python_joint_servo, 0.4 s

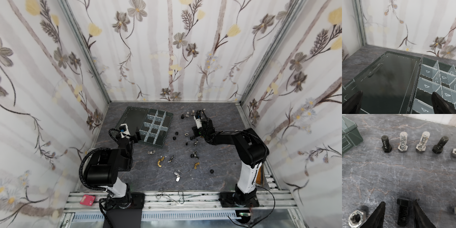R joints 22 111 54 19 1 1, 452 -122 49, 72 28 -63, 36 -93 0, 37. L joints 1 91 14 68 -6 -8, 377 323 132, 98 10 -16, 12 -98 12, 93. Camera -125 80 907, 63 -2 -77, -1 -100 2
right.servo_j([0.387, 1.940, 0.939, 0.326, 0.018, 0.013])
right.gripper.move(0.037)
left.servo_j([0.024, 1.596, 0.246, 1.186, -0.113, -0.144])
left.gripper.move(0.093)

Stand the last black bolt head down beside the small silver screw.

right.servo_j([0.377, 1.881, 0.883, 0.304, 0.010, 0.011])
